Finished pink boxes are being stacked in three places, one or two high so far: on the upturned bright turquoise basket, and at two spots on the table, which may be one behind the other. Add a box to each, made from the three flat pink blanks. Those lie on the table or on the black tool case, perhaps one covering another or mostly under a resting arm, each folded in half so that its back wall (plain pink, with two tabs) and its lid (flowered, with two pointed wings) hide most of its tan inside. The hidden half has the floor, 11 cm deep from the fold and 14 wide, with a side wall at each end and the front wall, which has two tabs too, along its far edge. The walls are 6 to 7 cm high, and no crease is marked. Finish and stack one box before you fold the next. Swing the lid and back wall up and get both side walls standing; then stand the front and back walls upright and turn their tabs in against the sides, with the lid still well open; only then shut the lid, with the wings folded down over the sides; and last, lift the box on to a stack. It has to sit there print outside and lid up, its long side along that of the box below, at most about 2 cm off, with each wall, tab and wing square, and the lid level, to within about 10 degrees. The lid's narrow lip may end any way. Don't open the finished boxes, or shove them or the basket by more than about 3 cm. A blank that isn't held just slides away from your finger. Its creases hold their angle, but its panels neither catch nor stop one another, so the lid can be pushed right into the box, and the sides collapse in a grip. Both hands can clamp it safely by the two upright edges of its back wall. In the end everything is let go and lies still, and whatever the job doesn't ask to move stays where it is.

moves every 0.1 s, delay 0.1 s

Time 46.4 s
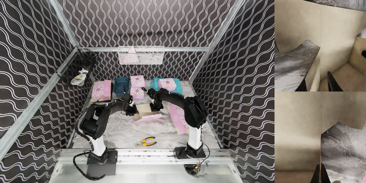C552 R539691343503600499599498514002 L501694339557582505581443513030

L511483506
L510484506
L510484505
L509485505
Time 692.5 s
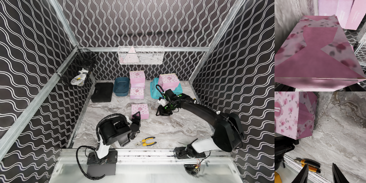C552 R541674327457590500590542513040 L505687333533522592499403523078

L498501496
L498501496
L498501497
hold
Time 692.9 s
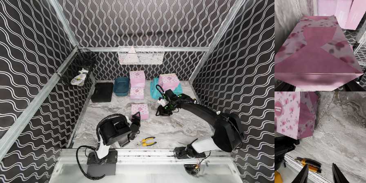C552 R541674327457590499589543513040 L505687333533522592500403523078

hold
hold
hold
L501500500500500500495
L501500500500500500495
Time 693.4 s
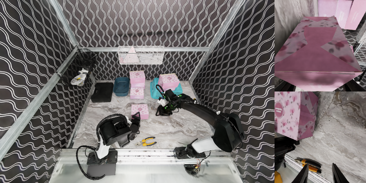C552 R541674327456590500589543513040 L505687332533522592500403523077

L501500500500500500495
L500500500500500500495
L500500501500500500495
L500500501500500500495
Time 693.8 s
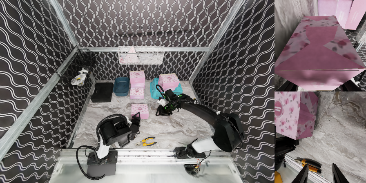C552 R541674327456590500589543513040 L505687332533522592500403523070

L500500500500500500495
L500500500500500500495
L500500501500500500495
L500500500500500500509
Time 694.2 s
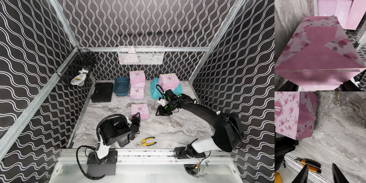C552 R541674327457590500589543513040 L505687332533522592500403523069

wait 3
L500499500
L499498500
L500493500
L500489501
